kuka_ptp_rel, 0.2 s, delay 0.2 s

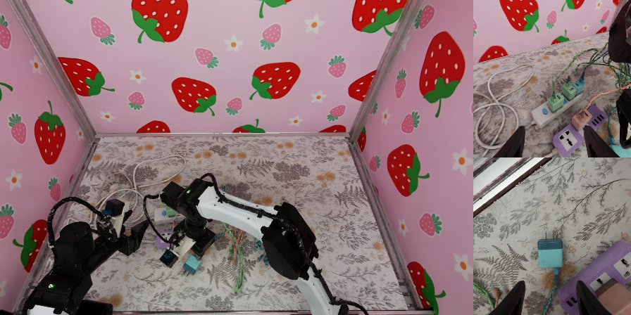R joints 57 123 106 -73 -17 -88, 185 74 97, -23 18 -96, 57 82 1, 55. L joints -10 27 23 -18 16 7, 238 220 195, 84 -41 -35, -45 -89 -1, 62. Camera -126 -54 887, 65 0 -76, -1 -100 0

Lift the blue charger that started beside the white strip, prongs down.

R: PTP_REL {A1 -0.04, A2 0.14, A3 0.21, A4 -0.13, A5 -0.12, A6 0.06}
R: GRIP(55.9)
L: PTP_REL {A1 0.07, A2 0.00, A3 0.00, A4 0.01, A5 0.00, A6 0.00}
L: GRIP(62.6)
